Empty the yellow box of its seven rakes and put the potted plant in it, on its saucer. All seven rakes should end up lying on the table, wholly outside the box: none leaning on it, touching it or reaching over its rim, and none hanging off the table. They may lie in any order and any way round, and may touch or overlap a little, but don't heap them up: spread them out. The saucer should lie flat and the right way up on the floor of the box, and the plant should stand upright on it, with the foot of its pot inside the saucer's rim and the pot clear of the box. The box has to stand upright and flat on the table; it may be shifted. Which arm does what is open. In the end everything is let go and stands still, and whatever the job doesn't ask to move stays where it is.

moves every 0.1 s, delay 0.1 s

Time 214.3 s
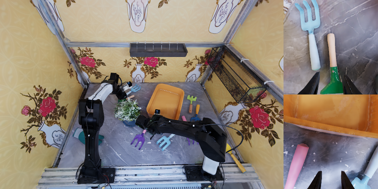C551 R529687327525587542596484476031 L468681393533588535557512418036

R467437519514494523500
R466437519514496524500
R466437519514497525500
R468439519514498525500
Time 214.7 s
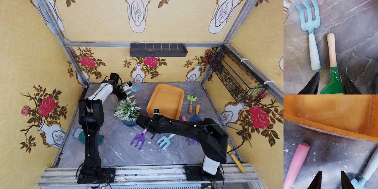C551 R528685328522587544597484482031 L468681393533588535557512418036

R471435521513491523500
R477437522511484518500
R485443523509478513500
R486450524508475509500
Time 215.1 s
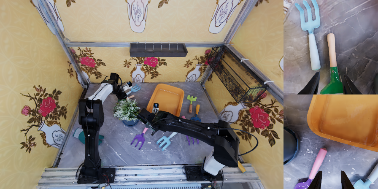C551 R522673333506586551599499490031 L468681393533588535557512418036

R484454524508473508500
R480455524508471507500
R476454525509470508500
R472455525509470509500
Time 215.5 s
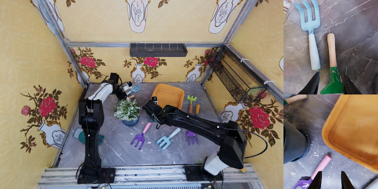C551 R519666341490585552599502517031 L468681393533588535557512418036

R469457524509470510500
R466464523509470509500
R464472522509471508500
R470481515507477507500
